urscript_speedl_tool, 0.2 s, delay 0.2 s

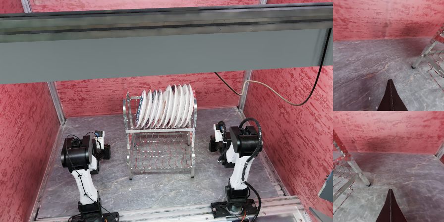R 243 977 1036, -31 26 91, 95 6 31, 0. L -321 988 986, 18 34 92, 98 -8 -16, 0. Camera 1076, 0 61 79, 100 0 0

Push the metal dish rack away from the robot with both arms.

speedl(in_tool([-0.006, -0.078, 0.038, 0.56, -0.01, -0.15]), a=5) # right
rq_move(255) # right
speedl(in_tool([-0.004, 0.073, 0.058, -0.65, 0.01, 0.22]), a=5) # left
rq_move(255) # left
